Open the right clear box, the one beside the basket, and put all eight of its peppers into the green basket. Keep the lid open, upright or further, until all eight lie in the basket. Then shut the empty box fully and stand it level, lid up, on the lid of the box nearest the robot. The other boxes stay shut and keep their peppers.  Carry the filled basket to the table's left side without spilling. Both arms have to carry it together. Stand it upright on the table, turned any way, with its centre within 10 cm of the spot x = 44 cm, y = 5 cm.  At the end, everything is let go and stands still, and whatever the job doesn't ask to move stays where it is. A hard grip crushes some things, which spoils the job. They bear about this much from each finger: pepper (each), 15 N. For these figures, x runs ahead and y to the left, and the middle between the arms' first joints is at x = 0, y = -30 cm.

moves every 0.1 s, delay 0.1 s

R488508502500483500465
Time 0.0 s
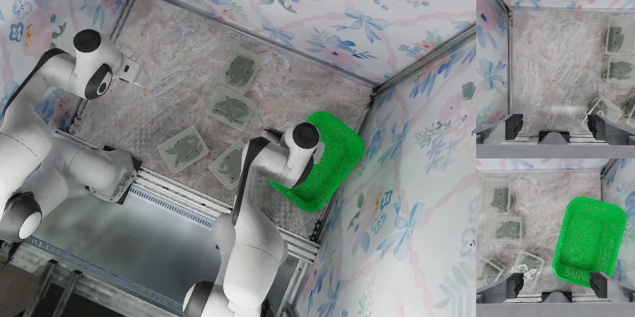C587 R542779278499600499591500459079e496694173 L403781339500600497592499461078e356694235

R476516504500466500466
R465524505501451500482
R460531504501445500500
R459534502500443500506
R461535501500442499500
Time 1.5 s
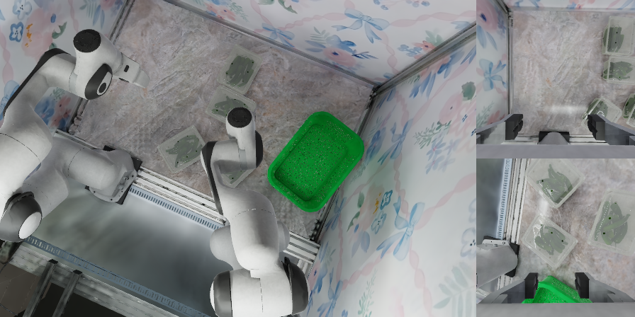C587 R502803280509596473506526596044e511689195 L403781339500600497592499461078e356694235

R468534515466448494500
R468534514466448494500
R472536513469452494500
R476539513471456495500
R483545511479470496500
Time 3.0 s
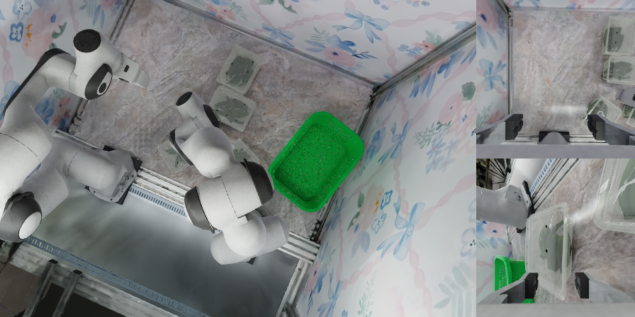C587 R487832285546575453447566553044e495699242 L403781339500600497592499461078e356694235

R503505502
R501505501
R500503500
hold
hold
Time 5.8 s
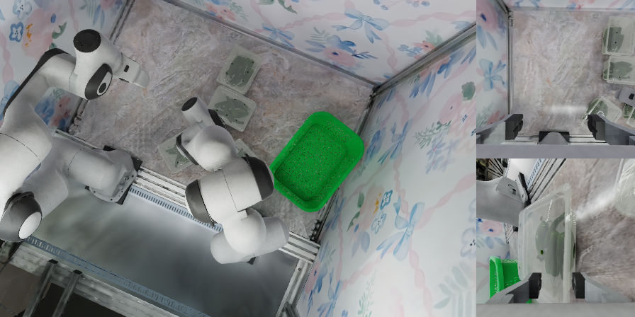C587 R492840281547574452448567553027e495701245 L403781339500600497592499461078e356694235

R500500500500500500494
R499500501500500500494
R499500500500500500494
R499500500500500500494
R499500500500500500495
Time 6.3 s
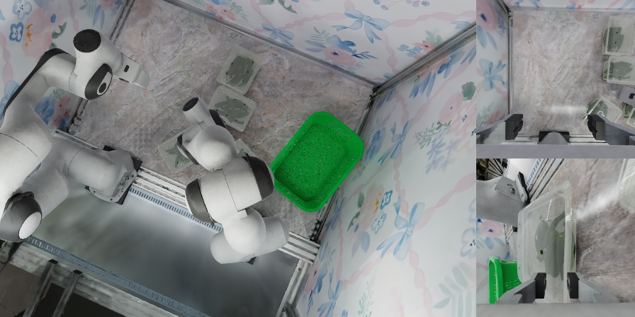C587 R492840281547574452448567553025e495701245 L403781339500600497592499461078e356694235

R499500500500500500495
R499500500500500500507
hold
hold
hold
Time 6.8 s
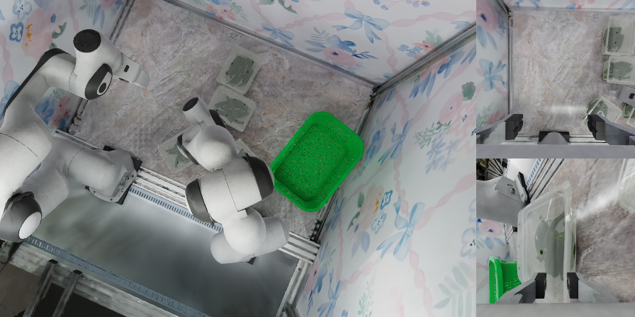C587 R492840281547574452448567553024e495701245 L403781339500600497592499461078e356694235

R499500496500504500500
R500499492500508500500
R500499489500511500500
R499499486500513501500
R498499487500511502500
R497499489499508502500
R497498489500506503500
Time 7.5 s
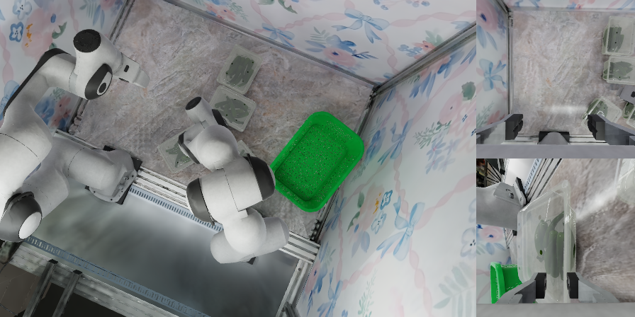C587 R493840280544574449454568557024e496701245 L403781339500600497592499461078e356694235

R496497490501505503500
R497490489503505505500
R497484489506505507500
R497478488508505509500
R498473488509504510500
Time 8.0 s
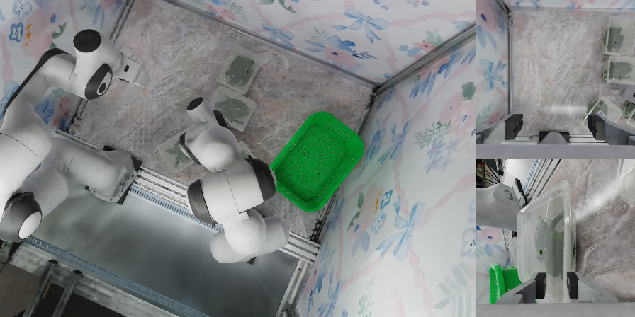C587 R493839279542576450453565560024e497699242 L403781339500600497592499461078e356694235

R498469488510503511500
R499467487510502511500
R499472488507502509500
R499479489504501507500
R498485491502501506500
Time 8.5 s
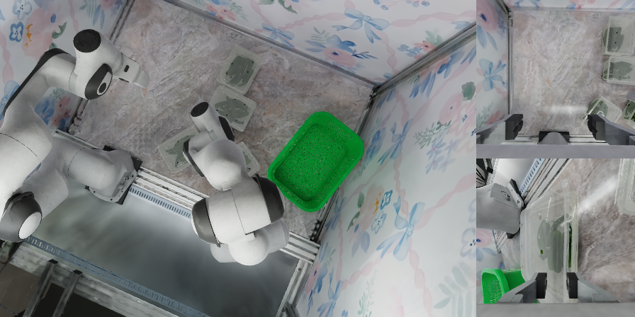C587 R494832277536584458450555567023e500694233 L403781339500600497592499461078e356694235

R496490493500501505500
R496493494500501505507
R496493495499501505500
R497493496500501504500
R498493497
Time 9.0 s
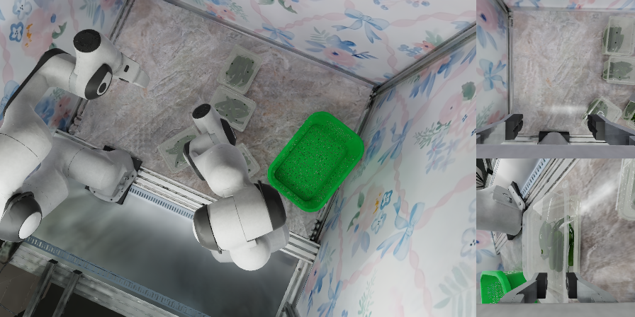C587 R494831276532585458449553568022e501692229 L403781339500600497592499461078e356694235

R499495498
R499497498
hold
hold
R500502501
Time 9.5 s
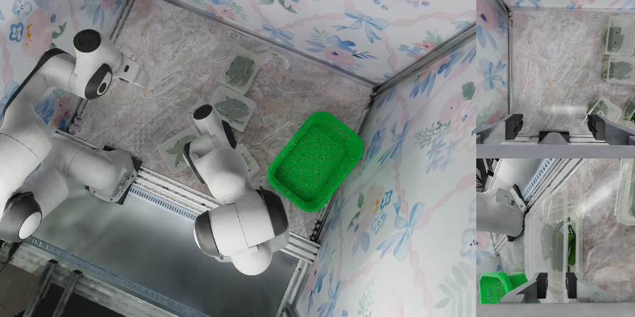C587 R493829275531586459448552568021e502691226 L403781339500600497592499461078e356694235

R500502501
R500502501
R500502501
R500502501
R500502501
R500502501
R500502501
R500502501499500499539
R500502501499500499539
R500502501499500499528
R500502501499500499506
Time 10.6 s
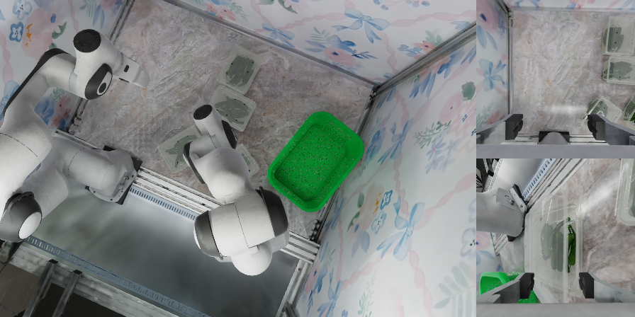C587 R493829275531585458448552568061e502691226 L403781339500600497592499461078e356694235

R500502501
R500501502
R499500502
R502504500496500497500
R505509496492500493500
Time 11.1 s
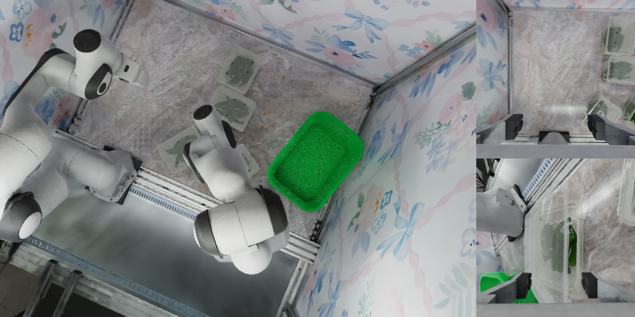C587 R493830275531585457448553567060e502692228 L403781339500600497592499461078e356694235

R506504494490500492500
R506497495491499492500
R506487497493499492500
R506478498495499493500
R507472497497499494500
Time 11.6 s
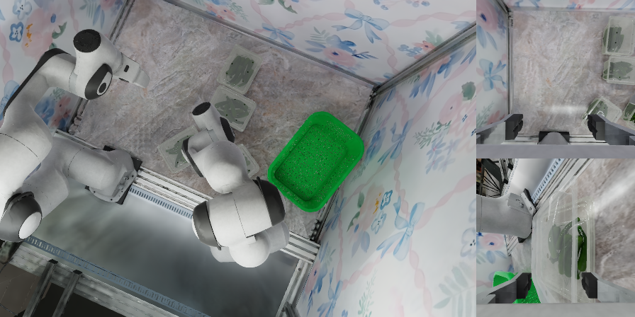C587 R495829272537576447453564560060e501693231 L403781339500600497592499461078e356694235

R508468495499499495500
R511464490501498497500
R513461486502498498500
R516459481503498499500
R519459476503498500500
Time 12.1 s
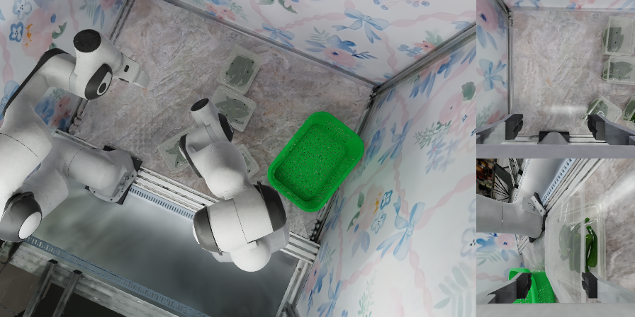C587 R497821271540573444456569558060e502692226 L403781339500600497592499461078e356694235

R522462471502498499500
R524464469501498499500
R525468467500498499500
R526471466500497499500
R527475465500497499500
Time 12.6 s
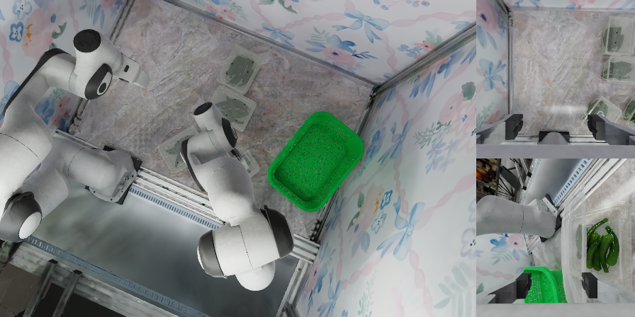C587 R502811263541570442458571557060e505688213 L403781339500600497592499461078e356694235

R529479464500497498500
R530483464501497498500
R531486464501497499500
R530489465501497499500
R530492465501497499500
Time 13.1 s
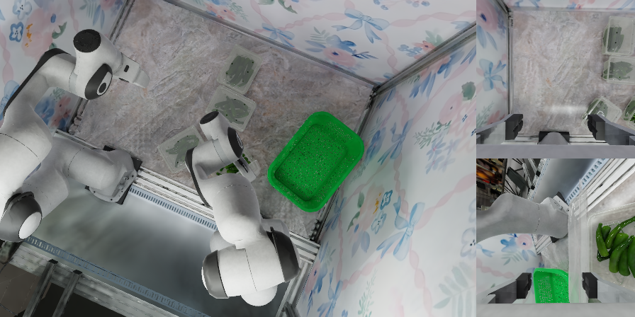C587 R509806253543567439460574554060e508688202 L403781339500600497592499461078e356694235

R528495467501497499500
R527498468501497500500
R525500469501497500500
R525502470501497500500
R524503471501497500500
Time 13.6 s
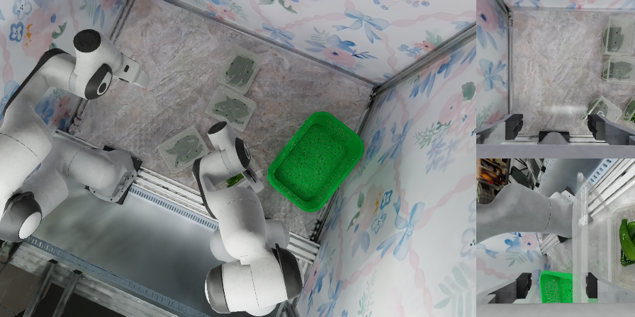C587 R516806245544565438462576552060e509688194 L403781339500600497592499461078e356694235

R523504472502497500500
R518503479502497500500
R514501485503497501500
R501499503504497501500
R490498518504497502500
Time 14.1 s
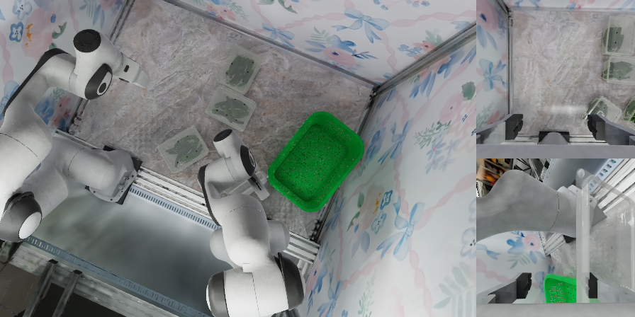C587 R520807239545563437463578551060e510688191 L403781339500600497592499461078e356694235

R480498532503497502500
R471498542502497501500
R466508546508497506495
R465518547515498510495
R469527545522499514494
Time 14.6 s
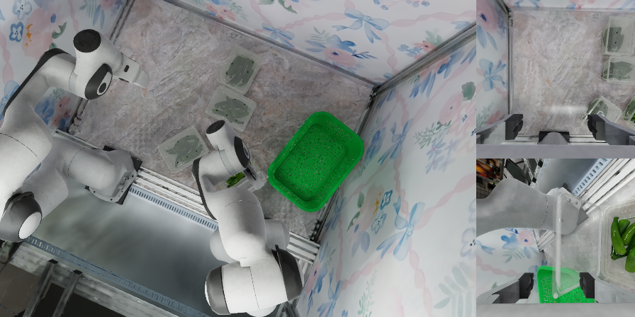C587 R512807254543572446456569557052e509688195 L403781339500600497592499461078e356694235

R473530541526500516494
R475529538528500518495
R477530535529501519495
R478530533530501520494
R479531533530501520494
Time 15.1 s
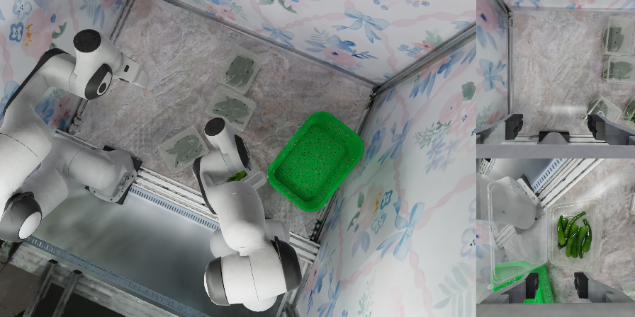C587 R502817273526594478443534575030e509688201 L403781339500600497592499461078e356694235

R481533528526501518506
R484535524523501516500
R490540514514501510500
R496544506507501506500
R499534500
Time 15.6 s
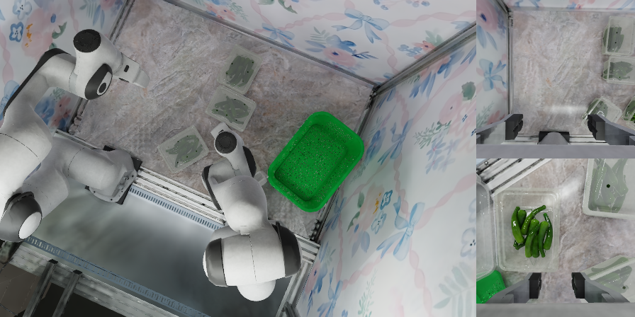C587 R497829282508600505440501580036e508688211 L403781339500600497592499461078e356694235

R499522499
R498509501
R497500504
R497497503
R497497502
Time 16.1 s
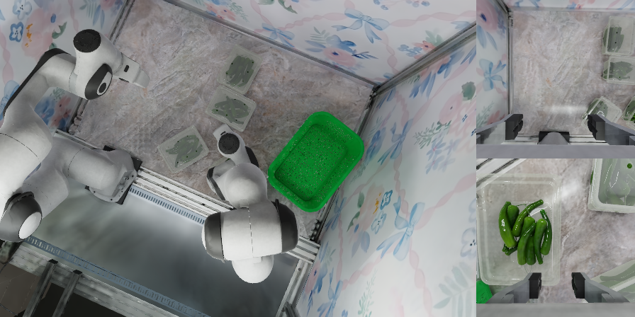C587 R497835282507600504440501580036e507690222 L403781339500600497592499461078e356694235

R498498500
R499498499
R500498499
R501499499
R501499498
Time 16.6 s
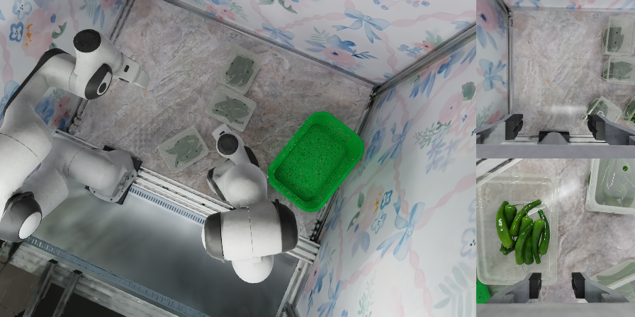C587 R496835282507600505440500580036e507690222 L403781339500600497592499461078e356694235

R501499498
R501499498
R500499498
R500499498
R500499498
R500506498
R501513497
R501520497500501500500
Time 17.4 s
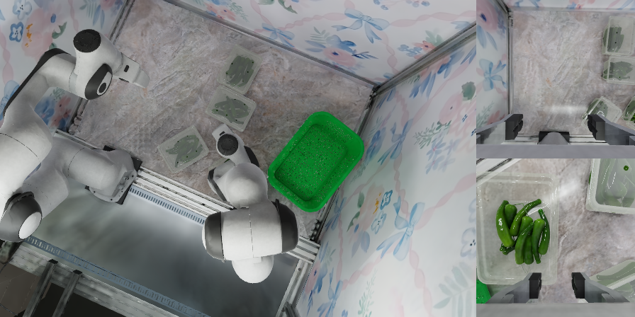C587 R496835282507600506439499579036e508690223 L403781339500600497592499461078e356694235

R502526498499502500500
R502532499498503501500
R502535502497503501500
R501529507497502500500
R500523510
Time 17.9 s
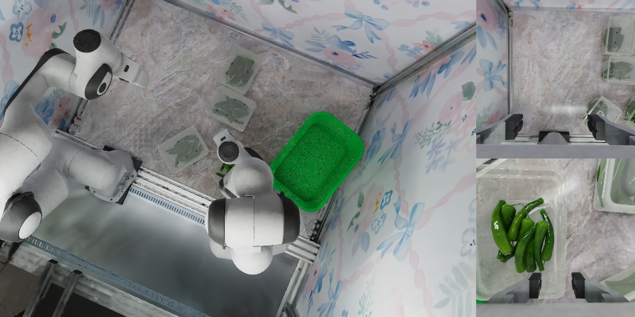C587 R497841278506600507442498581036e509692229 L403781339500600497592499461078e356694235

R500516511
R500512511
R501509510
R501508509
R501508508
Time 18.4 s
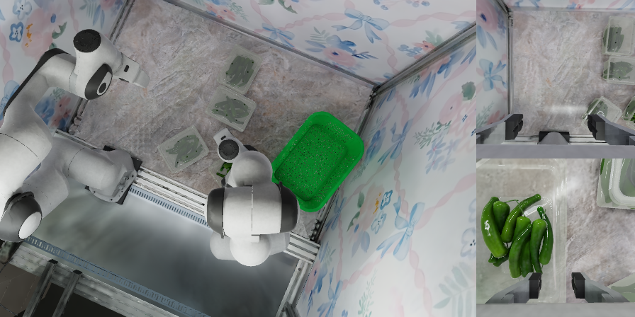C587 R497843280507600506442499581036e508694235 L403781339500600497592499461078e356694235

R500507505
R500506502
R500503501
hold
R500497500
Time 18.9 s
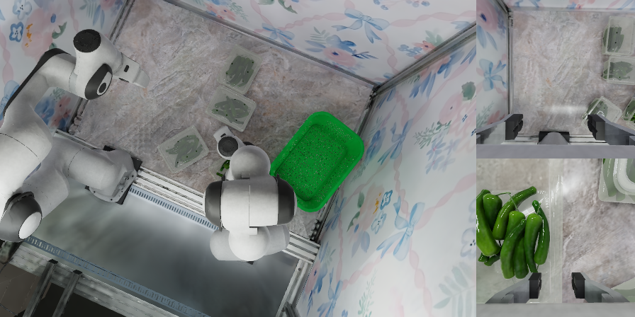C587 R497846282508600504442501581036e507696238 L403781339500600497592499461078e356694235

R500496499
R500496499
R500496499
R500496499
R500496499
R500496499
R500496499
R500496499501500500464
R500497499500500500464
R501497498500500500481
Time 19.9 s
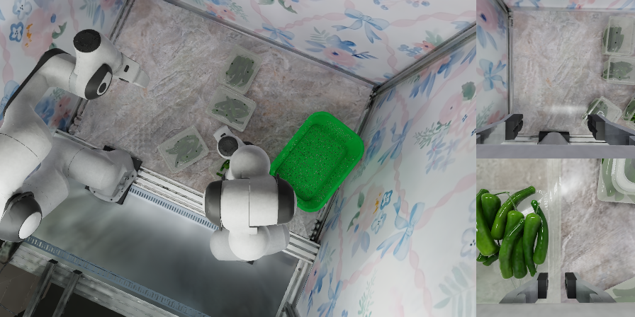C587 R496845282507600505442500581013e507696238 L403781339500600497592499461078e356694235

R501498497500500500488
R501499496500500500488
R501500497500500500488
R501500498
hold
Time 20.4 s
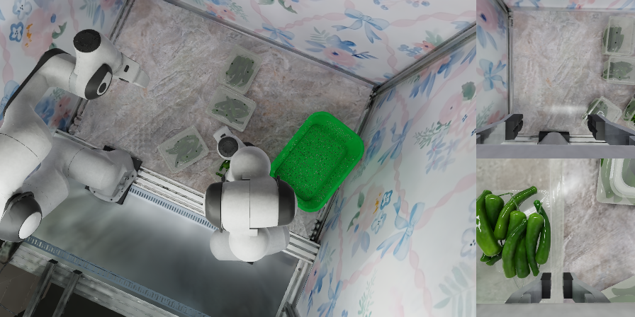C587 R496845281507600505442500581013e507695237 L403781339500600497592499461078e356694235

hold
hold
hold
hold
hold
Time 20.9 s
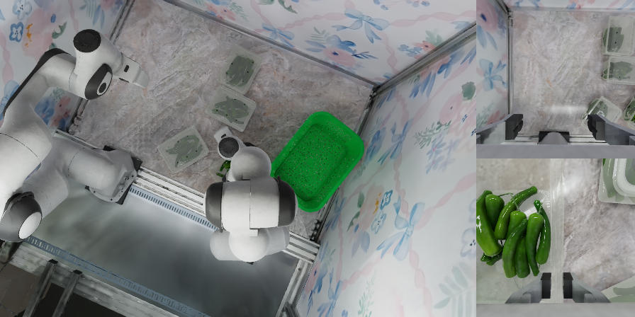C587 R497845281507600505442500581013e507695237 L403781339500600497592499461078e356694235

hold
R498500501
hold
hold
hold
hold
